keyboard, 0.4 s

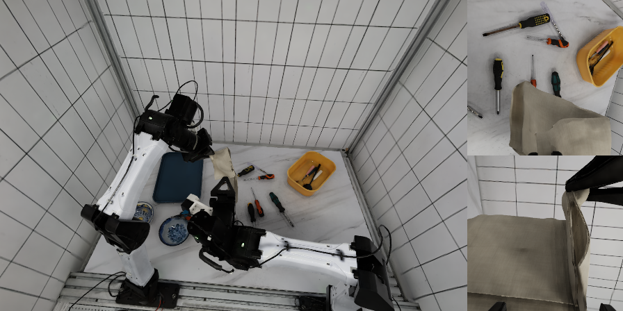R -16 538 353, 7 9 99, -3 -100 9, 61. L -70 519 476, 48 81 34, 79 -56 23, 9. Camera 857, 1 74 67, 100 -2 0

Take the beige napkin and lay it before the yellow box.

R> a5 r2 w20 x1 L> x9
